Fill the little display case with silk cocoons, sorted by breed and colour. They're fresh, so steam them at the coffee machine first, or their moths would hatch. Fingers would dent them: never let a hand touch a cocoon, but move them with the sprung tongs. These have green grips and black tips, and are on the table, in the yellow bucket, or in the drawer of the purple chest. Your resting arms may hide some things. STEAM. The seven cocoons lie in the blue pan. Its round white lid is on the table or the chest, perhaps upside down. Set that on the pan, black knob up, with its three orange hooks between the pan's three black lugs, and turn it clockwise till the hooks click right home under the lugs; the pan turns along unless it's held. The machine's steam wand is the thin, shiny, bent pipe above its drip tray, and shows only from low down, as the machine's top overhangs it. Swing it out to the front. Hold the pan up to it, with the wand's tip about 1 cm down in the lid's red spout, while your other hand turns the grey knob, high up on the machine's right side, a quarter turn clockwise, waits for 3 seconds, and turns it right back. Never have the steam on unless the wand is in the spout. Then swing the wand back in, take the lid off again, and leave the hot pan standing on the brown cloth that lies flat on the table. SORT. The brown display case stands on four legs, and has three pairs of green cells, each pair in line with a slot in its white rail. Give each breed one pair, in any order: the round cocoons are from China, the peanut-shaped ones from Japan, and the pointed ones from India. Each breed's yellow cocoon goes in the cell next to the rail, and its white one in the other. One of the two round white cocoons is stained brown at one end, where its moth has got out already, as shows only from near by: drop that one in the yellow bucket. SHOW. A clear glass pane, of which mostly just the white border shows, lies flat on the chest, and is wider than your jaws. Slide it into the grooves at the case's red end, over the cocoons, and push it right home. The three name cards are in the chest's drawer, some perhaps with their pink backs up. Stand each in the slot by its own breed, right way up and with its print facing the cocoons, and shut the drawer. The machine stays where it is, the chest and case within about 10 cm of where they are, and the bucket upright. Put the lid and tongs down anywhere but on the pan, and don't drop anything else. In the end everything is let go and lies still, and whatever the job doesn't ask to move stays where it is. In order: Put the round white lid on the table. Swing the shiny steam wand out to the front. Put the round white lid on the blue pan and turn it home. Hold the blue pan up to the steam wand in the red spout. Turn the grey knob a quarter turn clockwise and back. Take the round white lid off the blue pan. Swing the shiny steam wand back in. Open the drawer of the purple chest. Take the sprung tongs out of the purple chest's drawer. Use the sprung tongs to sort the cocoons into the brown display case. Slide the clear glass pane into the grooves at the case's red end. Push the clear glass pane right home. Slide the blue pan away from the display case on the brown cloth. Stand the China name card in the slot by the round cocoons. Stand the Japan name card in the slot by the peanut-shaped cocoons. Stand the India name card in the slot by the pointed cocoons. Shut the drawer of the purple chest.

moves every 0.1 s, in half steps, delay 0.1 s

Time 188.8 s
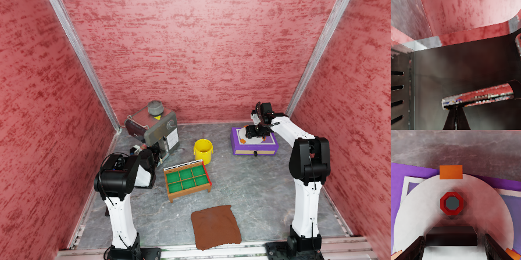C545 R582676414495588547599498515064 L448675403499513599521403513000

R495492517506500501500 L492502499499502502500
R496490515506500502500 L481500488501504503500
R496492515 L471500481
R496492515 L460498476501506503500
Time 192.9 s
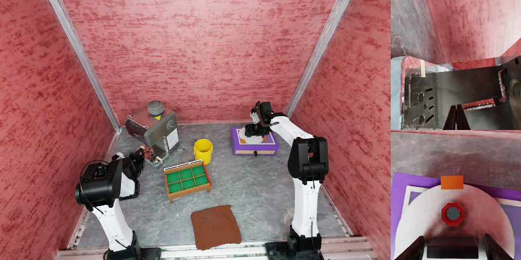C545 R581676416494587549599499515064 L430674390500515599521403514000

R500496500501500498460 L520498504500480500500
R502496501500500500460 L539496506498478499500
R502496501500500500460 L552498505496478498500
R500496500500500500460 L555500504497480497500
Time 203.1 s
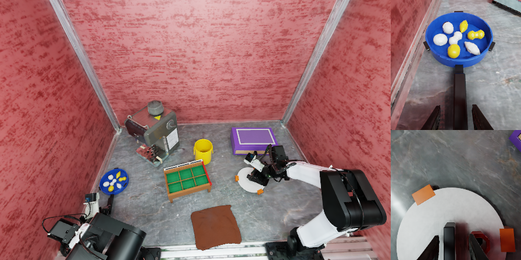C545 R571694358459585534560497580030 L401691321487560579599501515033

R503508493 L514504497
R503508493 L512504497
R503508493 L510502498
R503510493 L504500500
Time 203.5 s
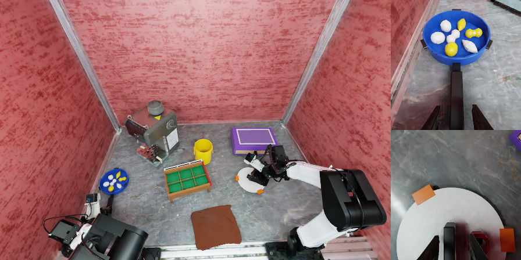C545 R571694358459585534560497580030 L402691320488561579599500515033

R503510493
R503510493
R503508493
R503508493
R503510493496500498470 L485502515502496505500
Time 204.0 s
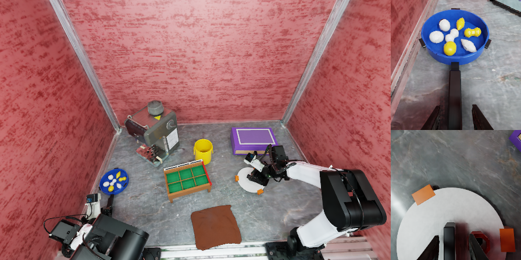C545 R571694358459585534560497580029 L402691320488561579599500515033

R503510493496500498470 L471504527502494510500
R501508492496500498488 L470504524502492510500
R502506490496500498488 L471506527502494510500
R502506490496500498488 L473508528503494508500
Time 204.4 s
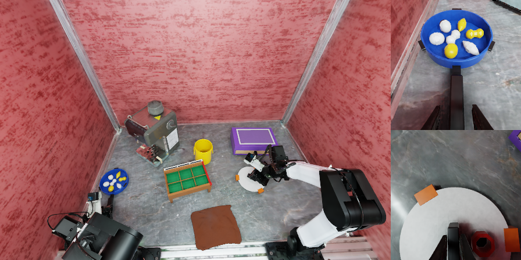C545 R571694358459585534560497580011 L401692323486560579599501516033

R502506490 L479510528501496507500
R501506492 L486510522500498504500
R501506492 L488506517
R501506492 L492508514499498502500
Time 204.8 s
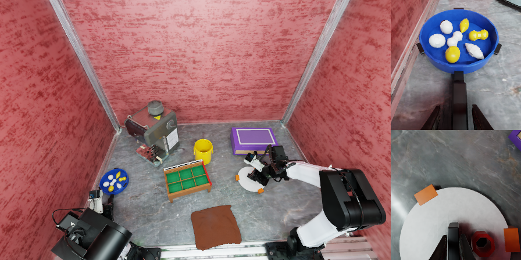C545 R571694358459585534560498580011 L400695326487560579599501516033

R501506492 L497510512
R501506492 L497510512498500499500
R501506492 L499510513
R501506492 L498508510
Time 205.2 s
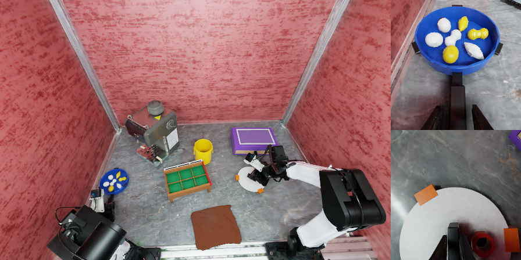C545 R571694358459585534560497580011 L401697327489561578599499515033

R501506492 L494502508
R501506492 L491500505
R501506492 L492500503
R501506492 L494500504
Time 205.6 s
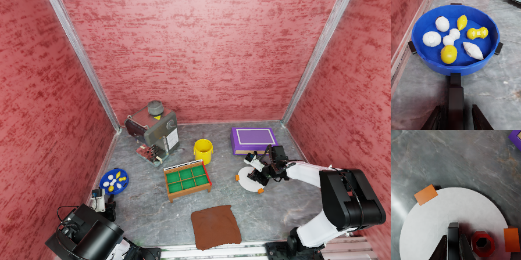C545 R571694358459585534560497580011 L401697328488561578599500515033

R501506492 L494500504
R501506492 L497500503
R501506492
R501506492
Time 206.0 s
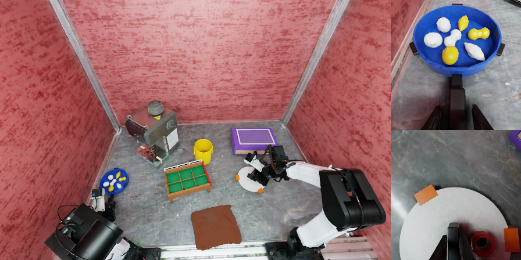C545 R571694358459585534560497580011 L400697328487561578599501516033

R501506492
R501506492
R501506492
R501506492
R501506492
R501506492 L500500500499502497467
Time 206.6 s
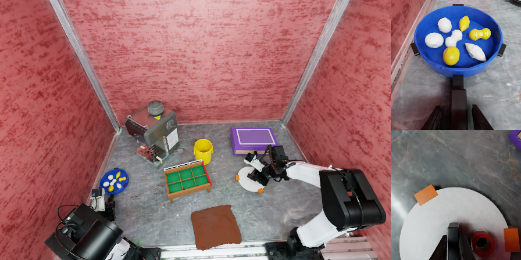C545 R571694358459585534560497580011 L400697328487561578599501516033

R501506492 L500500500499502497467
R501506492 L500500500500502500483
R501506492 L500500500501500498483
R501506492 L500500500499500497483
R501506492
R501506492 L513492495495502491490
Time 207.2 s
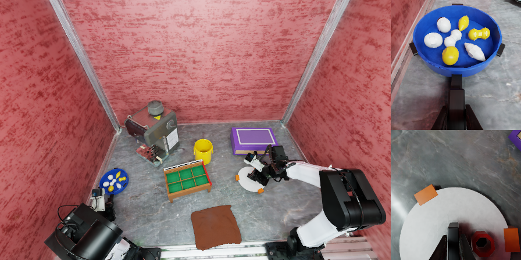C545 R571694358459585534560497580011 L400697328487561578599501515018

R501506492 L523482488491500485490
R501506492 L526464490493502486490
R501506492 L526452490496502489490
R501506492 L528442495501506494490
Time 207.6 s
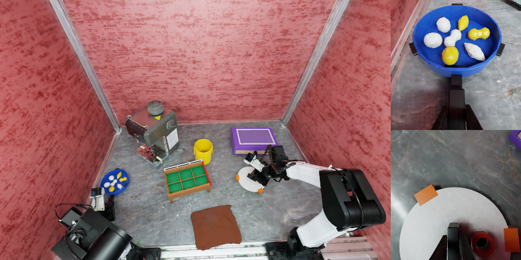C545 R571694358459585534560497580011 L404694326492565575599494516018

R501506492 L534434497503510499490
R501506492 L548430499504516502490
R501506492 L561428500506520501490
R501506492 L567430496506524501490
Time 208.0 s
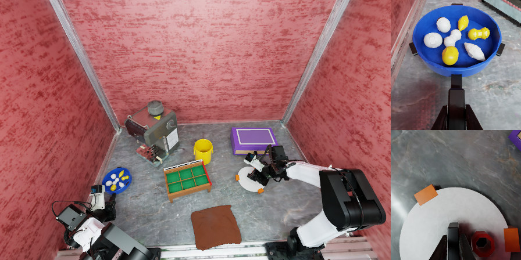C545 R571694358459585534560497580011 L410686325495566575599494511018

R501506492 L570430495507526499490
R501506492 L572430494509530499490
R501506492 L574428495511534500490
R501506492 L576430496513534501490
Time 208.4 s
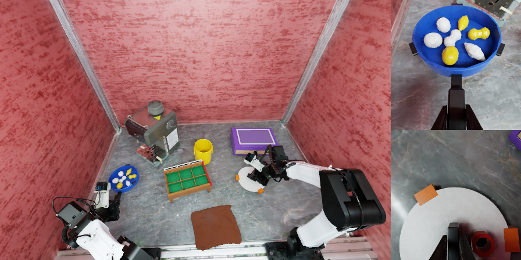C545 R571694358459585534560497580011 L419678323503567574600494501018

R501506492 L577430498513534501490
R501506492 L578434501514536502490
R501506492 L577434503514536502490
R501506492 L577438507516536503490
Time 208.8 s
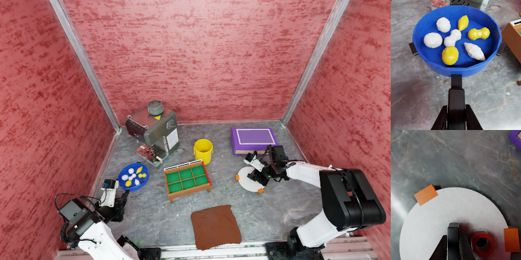C545 R571694358459585534560497580011 L429670321514567573599496485018

R501506492 L579442510516536503490
R501506492 L580448511515538500490
R501506492 L579452508513536499490
R501506492 L578456512513536499490
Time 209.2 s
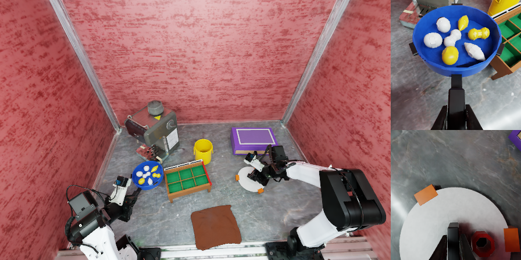C545 R571694358459585534560497580011 L442665322530565569593496463018

R501506492 L577458513516538503490
R501506492 L575462513516540503490
R501506492 L572462516518540503490
R501506492 L572462514521542502490
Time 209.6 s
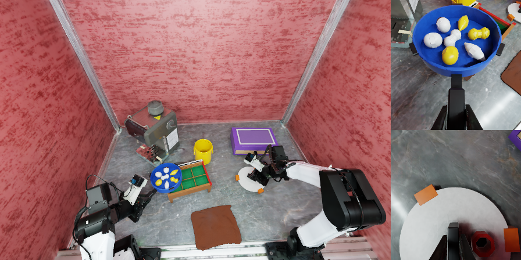C545 R571694358459585534560497580011 L457664320548565558580495440018

R501506492 L573462512522544501490
R501506492 L575464508522546499490
R501506492 L576466506522546499490
R501506492 L575468502523548497490
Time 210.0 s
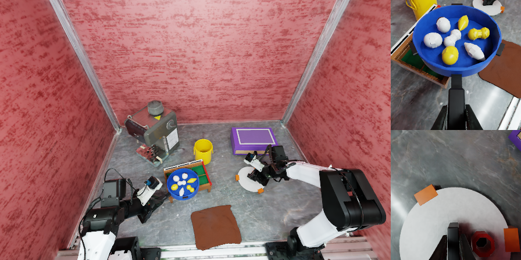C545 R571694358459585534560497580011 L470664317563565542559495420018

R501506492 L574470499524550495490
R501506492 L573474497525550493490
R501506492 L575474493526554490490
R501506492 L575482487527556488490
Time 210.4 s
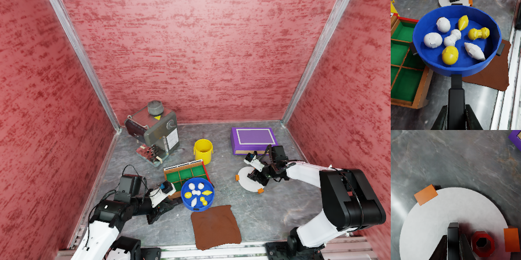C545 R571694358459585534560497580011 L481666313571566524536496407018

R501506492 L574492484527556483490
R501506492 L569506482525554482490
R501506492 L563520481523550482490
R501506492 L549532488520542483490
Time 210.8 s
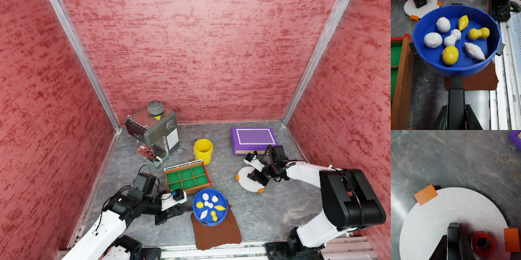C545 R571694358459585534560497580011 L489672308575565506510498401018

R501506492 L541534496519534482490
R501506492 L533536503519526482490
R501506492 L531532509519520480490
R501506492 L528530510518516479490
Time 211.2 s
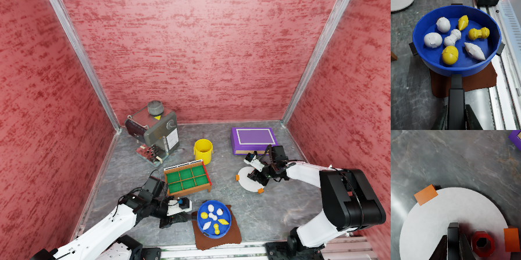C545 R571694358459585534560497580011 L492683306575566497498497400018

R501506492 L527530509515512480490
R501506492 L523522508515510480490
R501506492 L521518507512508481490
R501506492 L520508509512508481490
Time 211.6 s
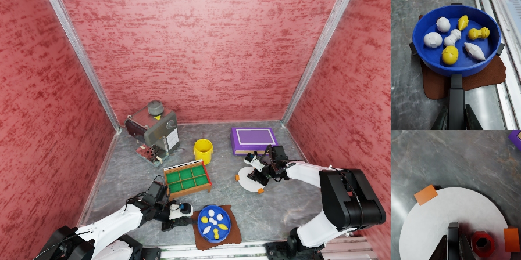C545 R571694358459585534560497580011 L492692306575566495496497400018

R501506492 L520504509512508481490
R501506492 L513508501508506486490
R501506492 L508516492502504490490
R501506492 L506512492501504494490
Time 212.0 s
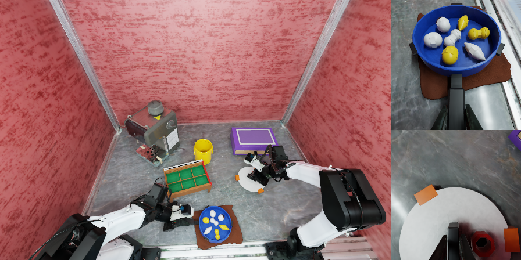C545 R571694358459585534560497580011 L494695307578562495494500400018

R501506492 L503506493
R501506492 L501502494
R501506492 L499502491
R501506492 L498502490
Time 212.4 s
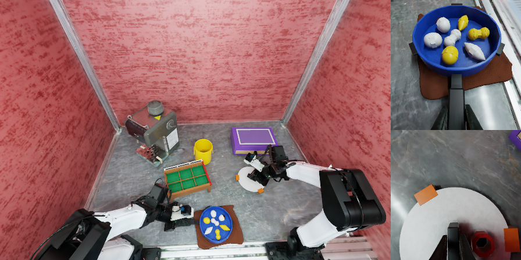C545 R571694358459585534560497580011 L494695307579561495493501400018

R501506492 L498502490
R501506492 L499502491
R501506492 L499502493
R501506492 L499500493
R501506492 L500500496
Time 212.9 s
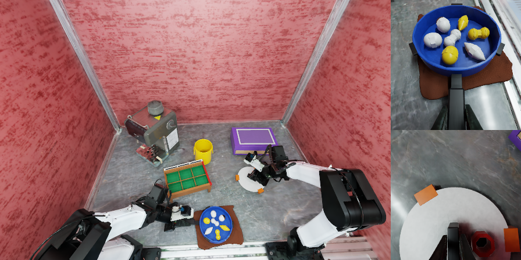C545 R571694358459585534560497580011 L494695307579561495493501400018

R501506492 L500500496
R501506492
R501506492
R502480481490500498490
R502456470486500498490
R499424478487502499490
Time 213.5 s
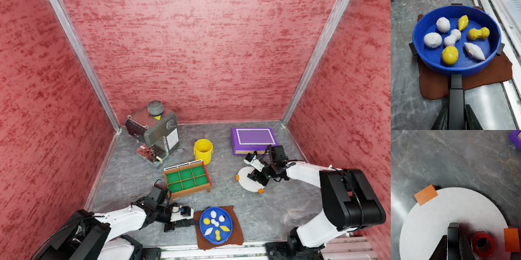C545 R571694357460586532560499580011 L494696306579561495493501400018

R495398491494506499490
R470404494494526498490
R449418487490544493490
R424436454484558491490
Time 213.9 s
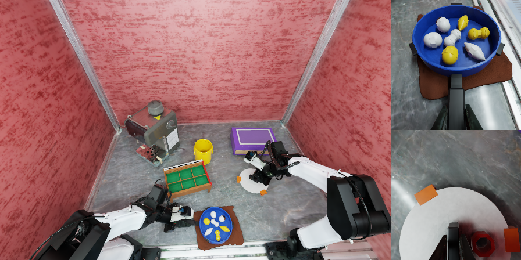C545 R568686351466591524565504576011 L494696306579561495493501400018

R415442435483568488490
R416434427496572489490
R420428427508572492490
R427424436522568501490
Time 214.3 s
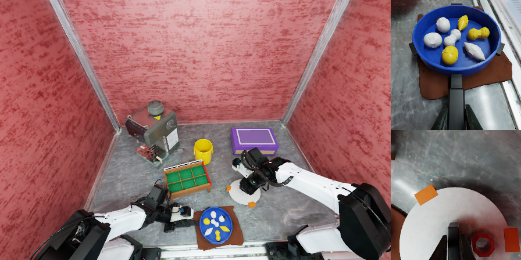C545 R552683334482596519580502561011 L494696306579561495493501400018

R429422441531564509490
R418426447541552520490
R408432452546540530490
R397438445547528542490
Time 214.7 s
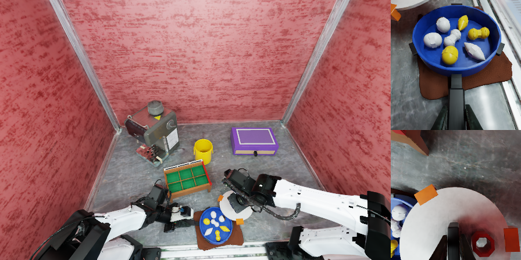C545 R541679320488594531587494549011 L494696306579561495493501400018

R392444438546518550490
R404458439535508550490
R415470448525502548490
R448492480515506535490
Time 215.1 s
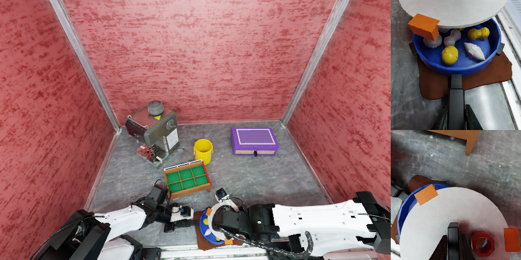C545 R527679303475585546585496553011 L494696306579561495493501400018

R469510502512510523490
R475498513508510521490
R470478515506508522490
R462462512507506525490
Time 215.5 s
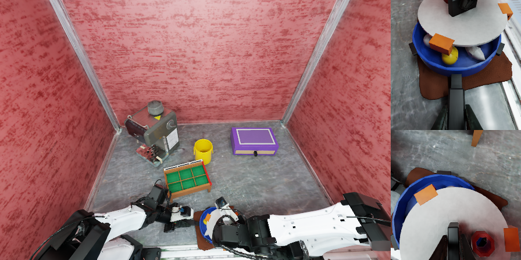C545 R528685302476584549586495551011 L494696306579561495493501400018

R467462512506506522490
R468462513506506522490
R469462511505504519490
R472466510503504519490
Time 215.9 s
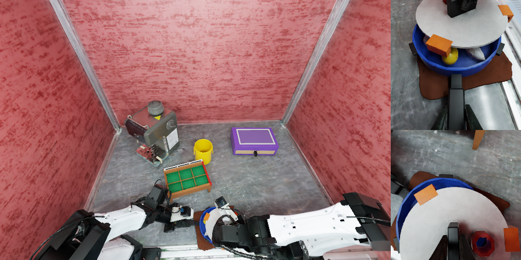C545 R526685302474583550587497550011 L494696306579561495493501400018

R477468508502504516490
R480472507503502512490
R485480504501502507490
R493490501
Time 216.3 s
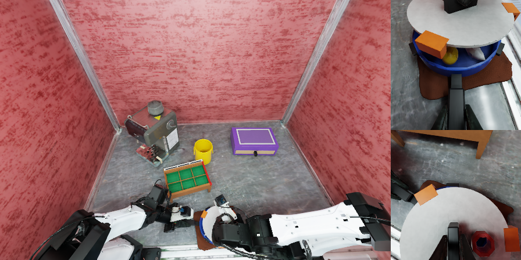C545 R523681303469580552587502549011 L494696306579561495493501400018

hold
R504504500
R506506501
R504506500
R505506498
R505504498
R504504500
R504504500
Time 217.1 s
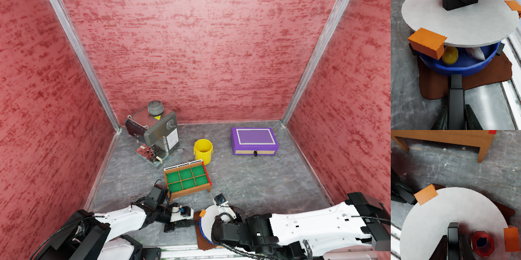C545 R523680303469580552587502548011 L494696306579561495493501400018

R503504499
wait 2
R496510500500500504490
R491516501501500509490
R495526502499500508490
